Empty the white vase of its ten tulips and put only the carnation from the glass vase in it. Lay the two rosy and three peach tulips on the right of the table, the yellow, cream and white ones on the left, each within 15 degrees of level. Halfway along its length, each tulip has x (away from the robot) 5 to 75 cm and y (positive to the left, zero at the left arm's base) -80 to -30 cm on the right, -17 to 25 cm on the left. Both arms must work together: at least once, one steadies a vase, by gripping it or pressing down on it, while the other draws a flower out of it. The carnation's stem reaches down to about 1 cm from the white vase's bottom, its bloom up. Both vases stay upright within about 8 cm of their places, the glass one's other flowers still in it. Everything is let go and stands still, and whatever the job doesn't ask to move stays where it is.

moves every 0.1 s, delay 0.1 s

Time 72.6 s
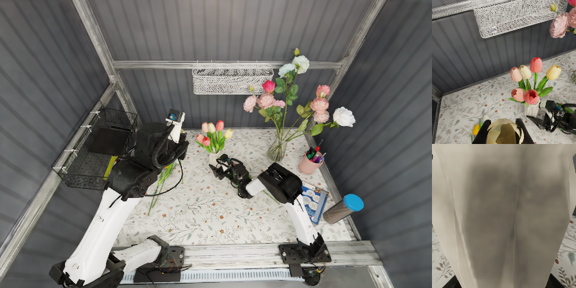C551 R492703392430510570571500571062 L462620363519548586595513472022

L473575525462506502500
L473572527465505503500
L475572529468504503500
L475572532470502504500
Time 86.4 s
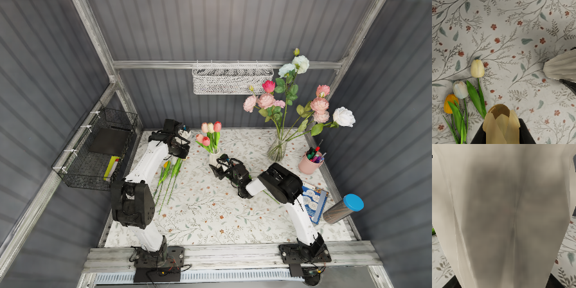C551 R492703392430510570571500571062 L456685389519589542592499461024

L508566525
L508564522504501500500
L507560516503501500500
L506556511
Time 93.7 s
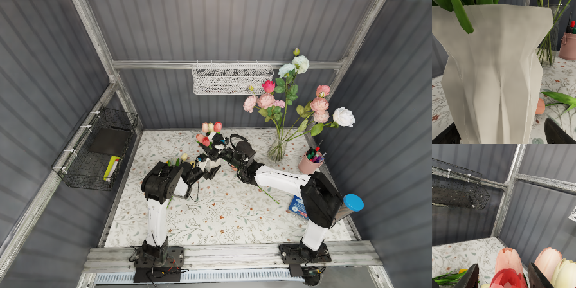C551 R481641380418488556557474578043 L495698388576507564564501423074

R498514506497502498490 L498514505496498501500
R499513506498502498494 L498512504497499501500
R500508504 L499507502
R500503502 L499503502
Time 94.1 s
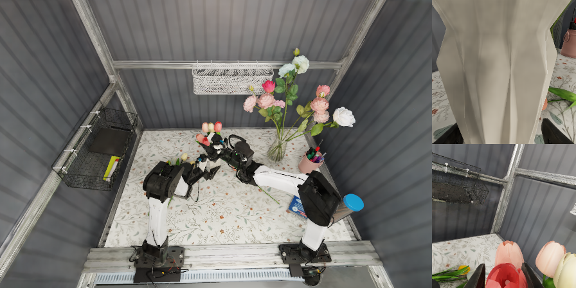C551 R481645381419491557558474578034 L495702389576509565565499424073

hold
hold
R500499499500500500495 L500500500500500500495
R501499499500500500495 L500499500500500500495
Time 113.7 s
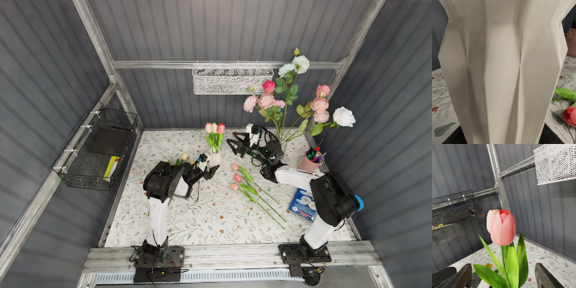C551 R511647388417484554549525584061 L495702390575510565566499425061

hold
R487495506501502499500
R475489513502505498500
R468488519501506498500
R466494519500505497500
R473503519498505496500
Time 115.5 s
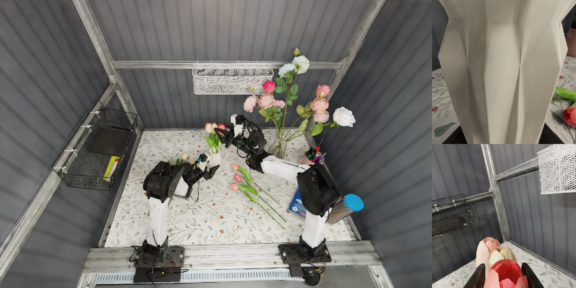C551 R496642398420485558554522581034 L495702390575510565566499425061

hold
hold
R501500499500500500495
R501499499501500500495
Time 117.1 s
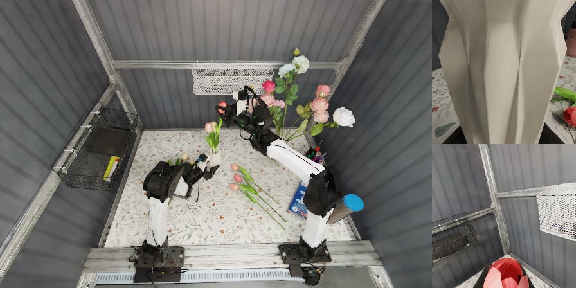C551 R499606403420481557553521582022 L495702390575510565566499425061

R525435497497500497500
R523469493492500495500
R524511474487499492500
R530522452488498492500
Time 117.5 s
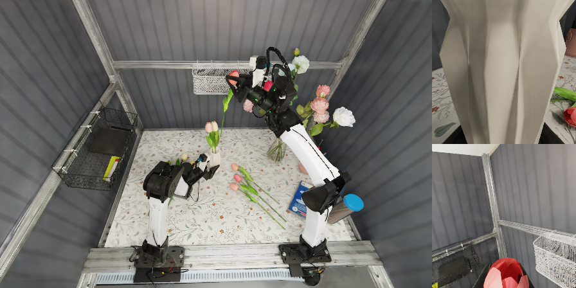C551 R507584401421479558555520581022 L495702390575510565566499425061

R537524430491499490500
R541511417497499490500
R532520427497499484500
R520543443493499478500
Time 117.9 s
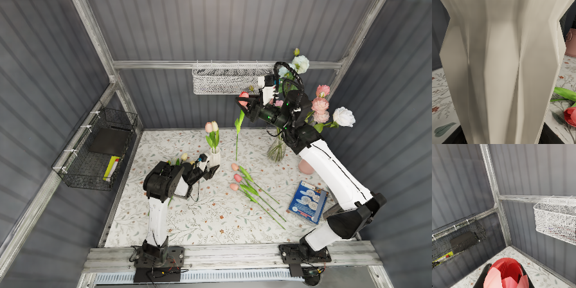C551 R518592379420494560557521579022 L495702390575510565566499425061

R509573459487500471500
R503599464481500465500
R504607464479500463500
R509602461481500463500
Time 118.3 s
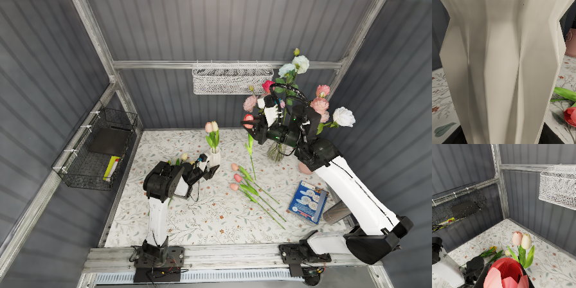C551 R519614366421525556561515578022 L495702390575510565566499425061

R511596460483500465500
R512592461484499466500
R511592465484499467500
R510592468485499469500
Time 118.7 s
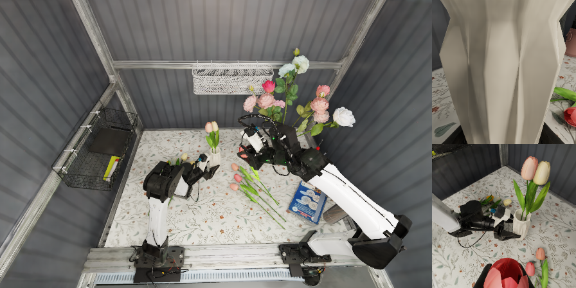C551 R519643354435560546562507578022 L495702390575510565566499425061

R506594473486499472500
R503597478486499474500
R497594489489500479500
R491588497492500485500
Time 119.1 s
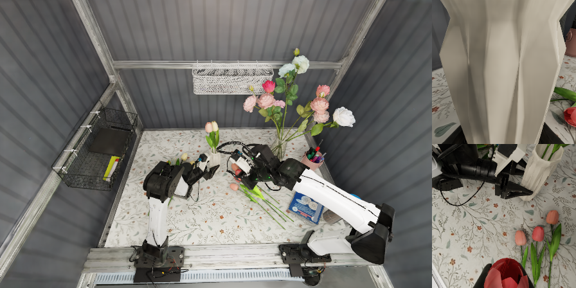C551 R519673346454583533560501580022 L495702390575510565566499425061

R486576507497501493500
R481566513
R481559515502502503500
R480557515503502505500
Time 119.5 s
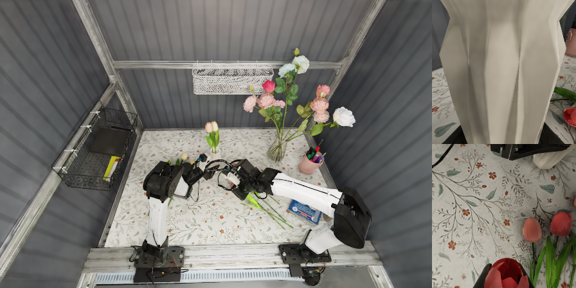C551 R516699347463589528560499580022 L495702390575510565566499425061

R484552511503502505500
R487547509503502506500
R489533507503502506500
R490523506503502507500
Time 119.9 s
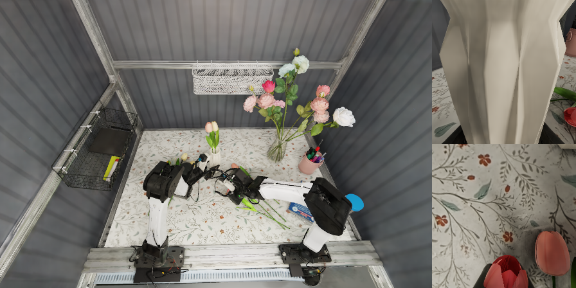C551 R514717349464589528560499580022 L495702390575510565566499425061

R492511505503501506500
R494504503502501505500
R495500501501501504500
R497501500500501503500
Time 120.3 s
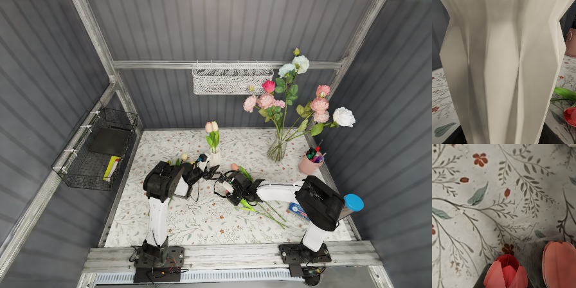C551 R512719350462587531560498580022 L495702390575510565566499425061

R499502498
R500503498
R501503497
R501503497
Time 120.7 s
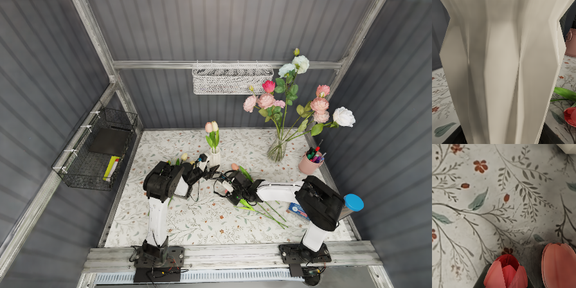C551 R511719351460586532561499579022 L495702390575510565566499425061

R501502498
R501501498
R501501498
R501501498
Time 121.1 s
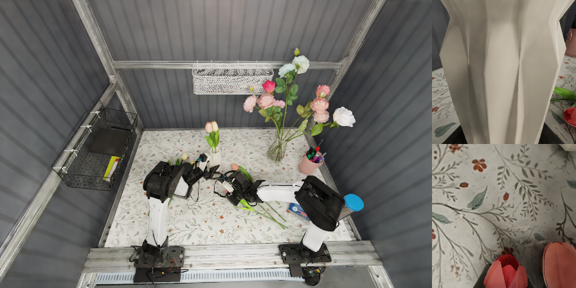C551 R511719351460586532562499579022 L495702390575510565566499425061

hold
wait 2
R500500499500500500515
R500500499500500500515
R501500500500500500511
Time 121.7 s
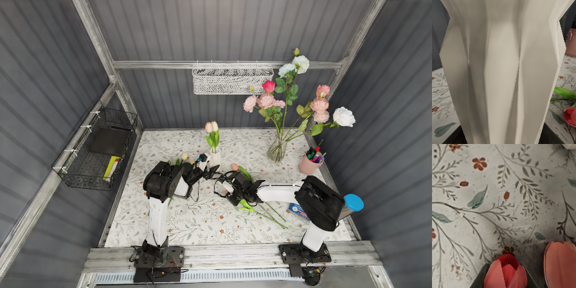C551 R512720350460586532562499579035 L495702390575510565566499425061

hold
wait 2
R503486499
R505473497
R503457502504502504500
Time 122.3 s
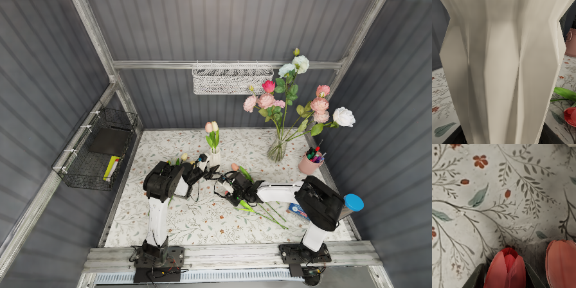C551 R512719349461587531561500579036 L495702390575510565566499425061

R498443510508505509500
R489434523515509515500
R484432533519512519500
R480430541524515522495
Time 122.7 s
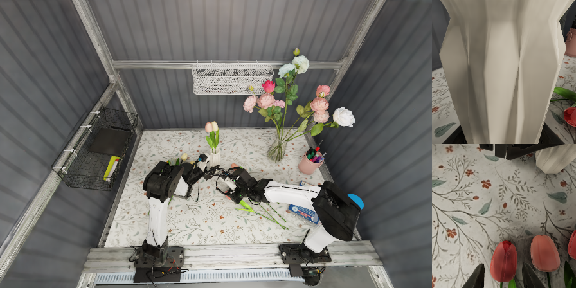C551 R511705352454579540565500576036 L495702390575510565566499425061

R476425546527516524495
R475421548530517525492
R475416549532518526494
R475411550535518526492
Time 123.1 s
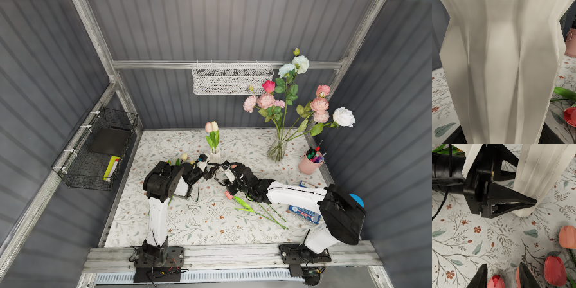C551 R505690362448559562575496566027 L495702390575510565566499425061

R476410551536519525495
R478414549535519523500
R482418546535519520500
R488427537530516516500
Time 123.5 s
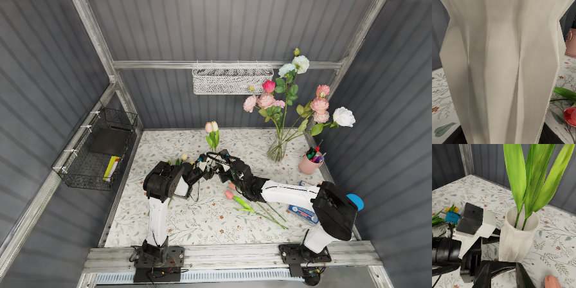C551 R497671376450527582584494553023 L495702390575510565566499425061

R493436529525514514500
R499452518518510510500
R501465510512507507500
R502477505508505504500
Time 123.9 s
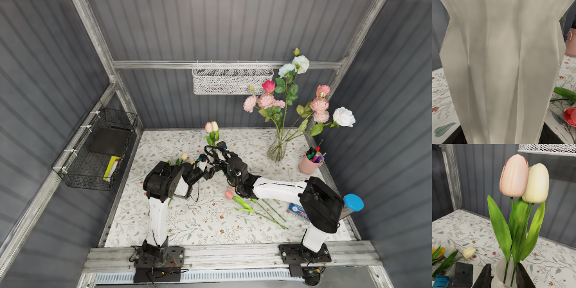C551 R495660382456507590589493544023 L495702390575510565566499425061

R501482504505504503500
R500484504504503503500
R499485504504502503500
R499487503503502502500
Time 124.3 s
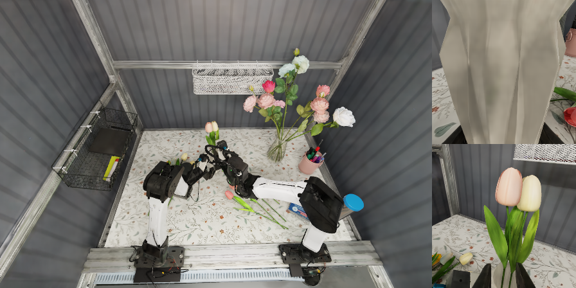C551 R495657383458504591590493542023 L495702390575510565566499425061

R499492501
R500498500
hold
R500502501
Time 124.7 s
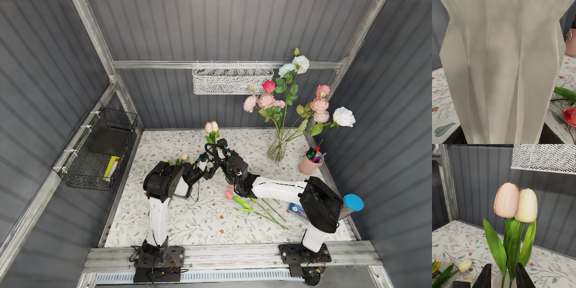C551 R495655383459502591591493541023 L495702390575510565566499425061

hold
hold
hold
hold
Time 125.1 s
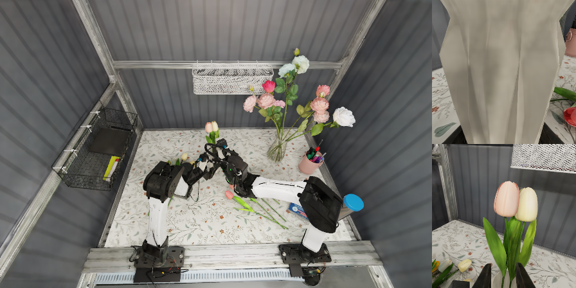C551 R495655383459502591591493541023 L495702390575510565566499425061

hold
R493497513498497505500
R485495527496495510500
R480496534495494510500
R481501536494495507500
R483506528495496504500
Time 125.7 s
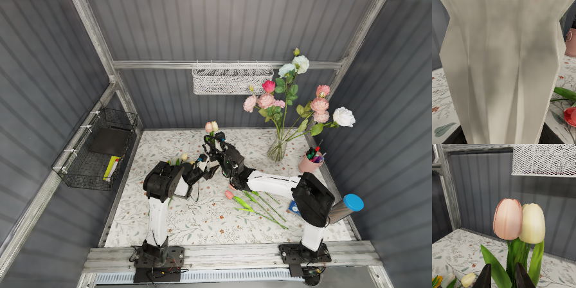C551 R490652393457499590590502543023 L495702390575510565566499425061

R484508523495496502500
R489509517496497500500
R493509513496498500500
R497507508497498500495
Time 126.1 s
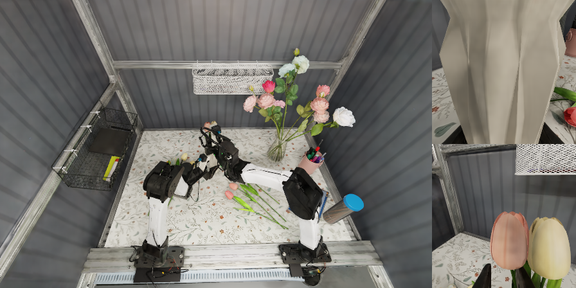C551 R485652399455500590589504545023 L495702390575510565566499425061

R498506504497498500495
R499506502498499500495
R500506502
R500506502
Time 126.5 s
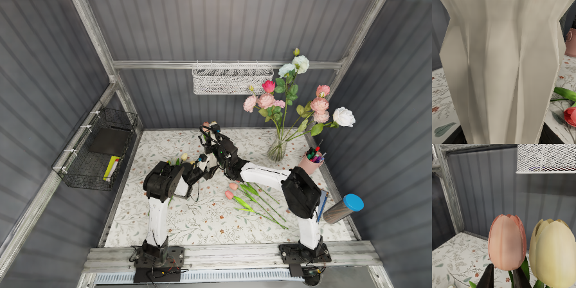C551 R485652400455500589589504545017 L495702390575510565566499425061

R500505502
R500505502
R501504502
R501502501499499500495
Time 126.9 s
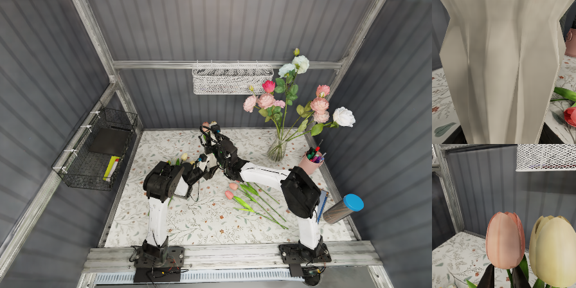C551 R485654400455501589589505545017 L494702390575510565566499425061

R501500499499499500495
R500499498499499500492
R499499497500499500493
R499492498500500500495
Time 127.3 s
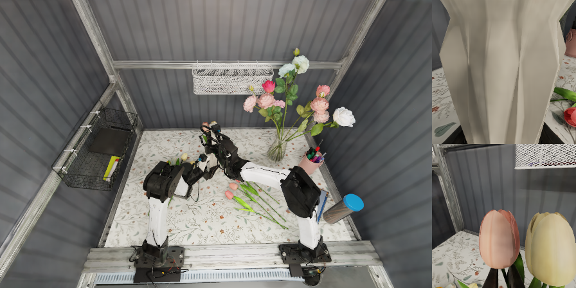C551 R485654401455502589589505545008 L494702390575510566566498425061

R498486499500499500495
R496471501501499500495
R495456502501499501495
R494437501503499502495
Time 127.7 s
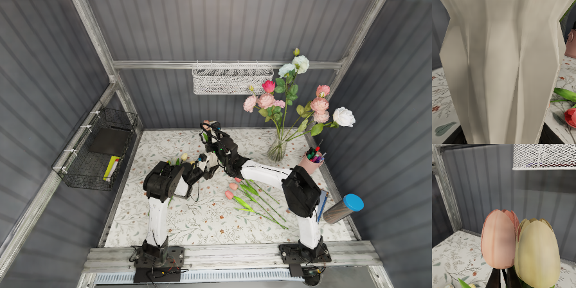C551 R485650403456503590590504544004 L494702390574510566567498426061

R494426500503499503500 L502500498
R496420498503499503500 L502500498
R497418496503499503505 L502500498
R498418493503498504500 L502500498
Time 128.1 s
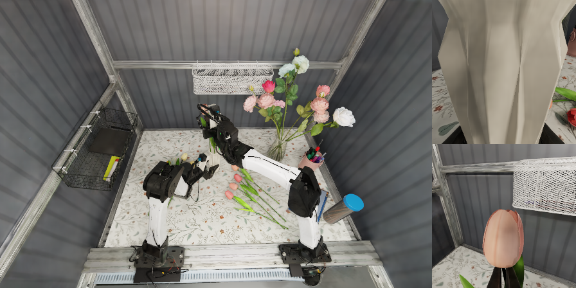C551 R485623405456497590590505544004 L494702390574510567567499426061

R498422492502498503500 L502500498
R505443481500498502500 L502500498
R511463471
R522494452496498495500
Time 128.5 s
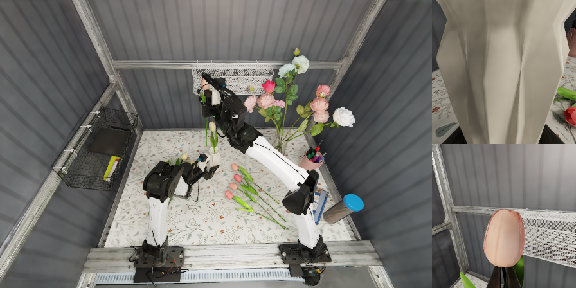C551 R486598402456488589589508545004 L494702390575510565565499424061

R534498436497499496500
R539489436
R537468446505501506500
R527466469507502507500
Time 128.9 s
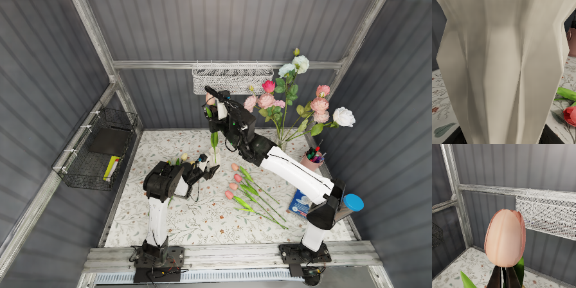C551 R494601385452497588588505548004 L495702390575510565565499424061

R515482485504502504500
R506494494502502502500
R503499496
R503499496
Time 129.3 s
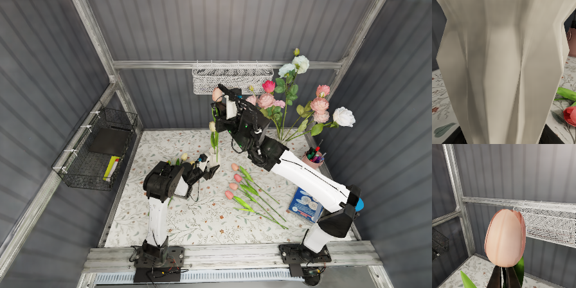C551 R497597382453493588588507547004 L495702390575510565565499424061

R503498496
R503496495
R504493495
R505491496
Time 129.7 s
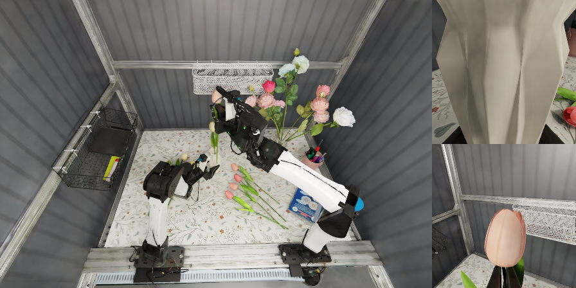C551 R496599382454494589588507546004 L495702390575510565565499424061

R505491496
R504492497
R502496498
hold
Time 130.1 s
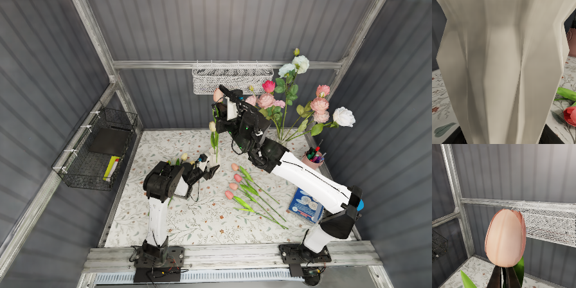C551 R498596381454492589588508546004 L495702390575510565566499425061

R499502501
R499503501
R498503501
R499503501
R499503501
R499502501
R499502501
R499503501
R499502501
R499502501
R499502501
R499502501
R500516494495498496500
R502530488491495493500
R505553476483490488500
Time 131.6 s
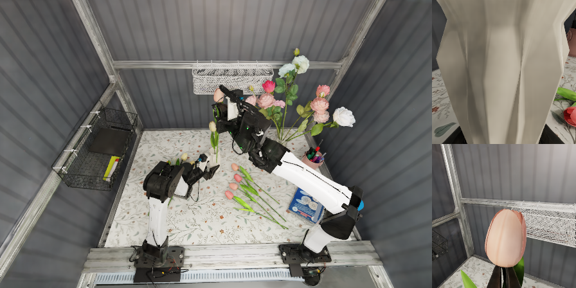C551 R498600381454496589588506546004 L495702390575510565566499425061

R508565465477486486500
R509571458474484484500
R509576455473483482500
R508582454472482479500
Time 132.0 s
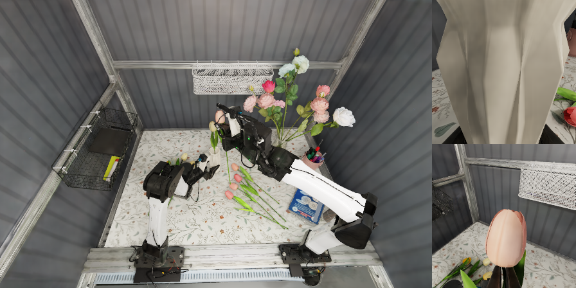C551 R502620370445524580582502557004 L495702390575510565566499425061

R507587453472482477500
R508588453472482476500
R510587451473482475500
R512585450475481474500
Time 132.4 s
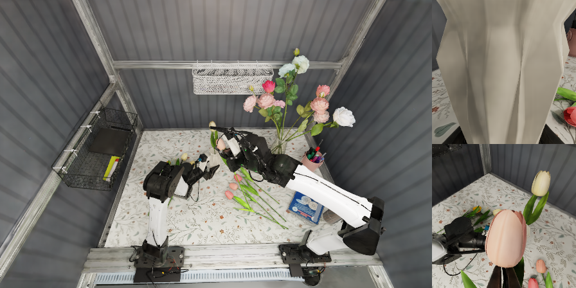C551 R504647358443557559572500569004 L495702390575510565566499425061

R513584449477480473500
R512586451479480473500
R511589453480481472500
R508595460482483473500
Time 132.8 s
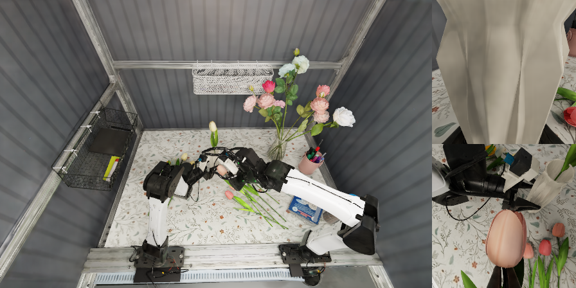C551 R508672344453581535558499581004 L495702390575510565566499425061

R506596466484484475500
R501589479489489484500
R494579491494493492500
R489564500498496499500
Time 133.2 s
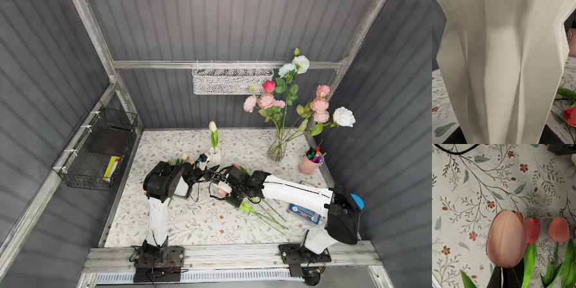C551 R511702335471594517548499588004 L495702390575510565566499425061

R485554504501498502500
R486540504502498504500
R488531503501499504500
R491517502501499503500
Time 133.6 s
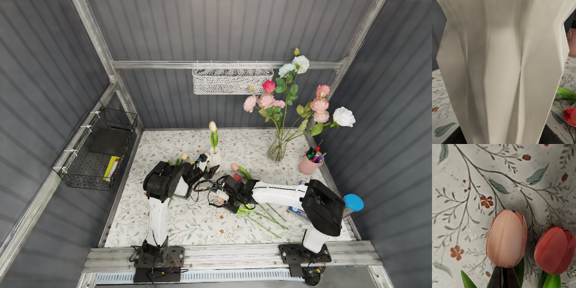C551 R509716336471594517547499588004 L495702390575510565566499425061

R493509501
R497506499
R498506498
R499507497
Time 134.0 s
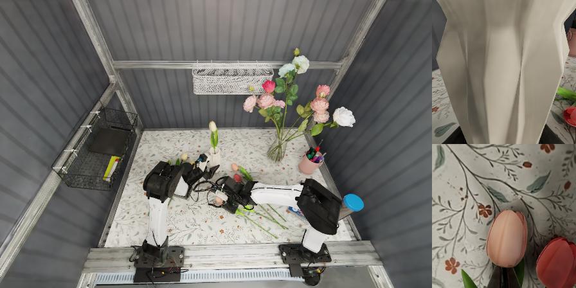C551 R507717337468593518547499588003 L495702390575510565566499425061

R500507497
R500505497
R501503497
hold
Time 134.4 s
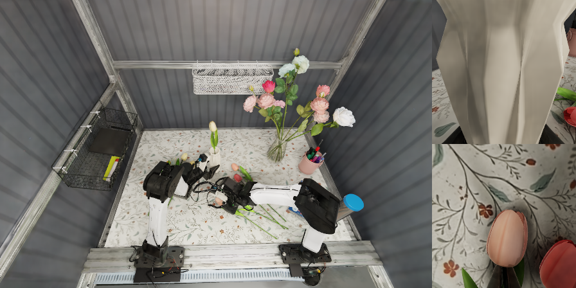C551 R507719337469593517546499589003 L495702390575510565566499425061

hold
hold
hold
R501500500500500500523 L500500500500500500514
R501500500500500500523 L500500500500500500513
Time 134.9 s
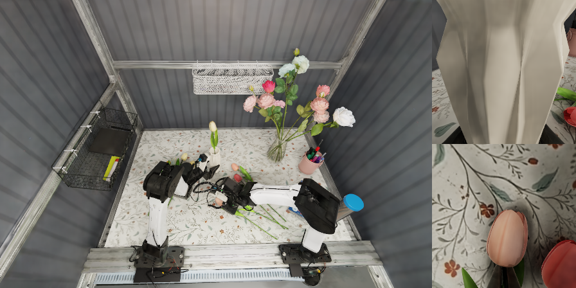C551 R507719336468593517546499589011 L495702390575510565566499425065

R500500500500500500515 L500501500500500500508
hold
L500503500
L500503500
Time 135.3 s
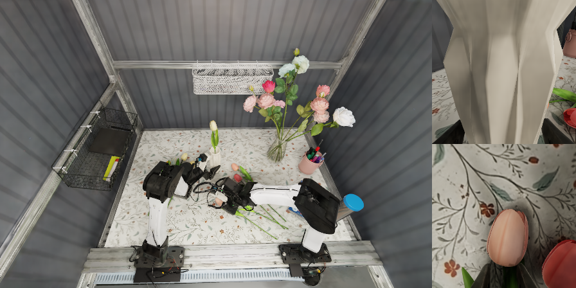C551 R507719336468593517546499589025 L495701390575509565566499425073

R505484498 L500503500499500500507
R511469495 L500503500499500500507
R514458496501501502500 L488502490
R513449499503501505500 L476500479
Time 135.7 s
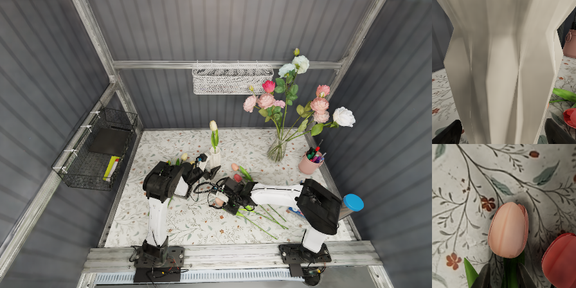C551 R509715335469594516546500589025 L494702389575509565566499425080

R507460517508504513507 L471492474500499499500
R502475532511507520507 L471476478503498497500
R498487546515510526519 L484446488505492492495
R490488553519510531516 L494426494505487488495
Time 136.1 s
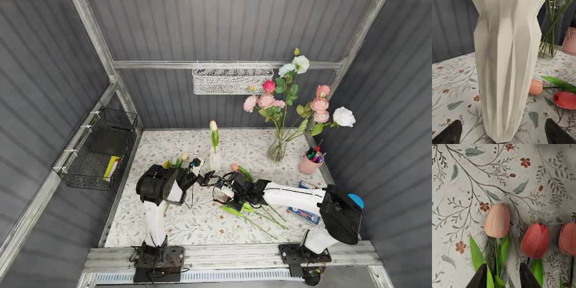C551 R513709340458587525552500586038 L486698381573509568568496427078

R480479558524509536525 L499411502504481484490
R475471563528509539516 L500412507501478482492
R474468565530509539525 L495424515496475482490
R477468565530510538516 L491432525494474483494
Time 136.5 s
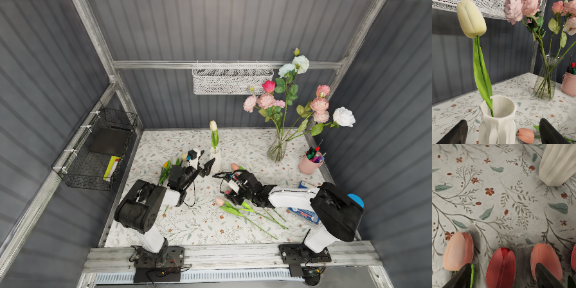C551 R511711355440566545560500580069 L488664379561487578577491437065

R479464564532510538516 L488451527493477487500
R481457564534511539508 L488470524493481490500
R485454555532509535505 L490495517492487495500
R489451546529508532500 L494506512492492498500
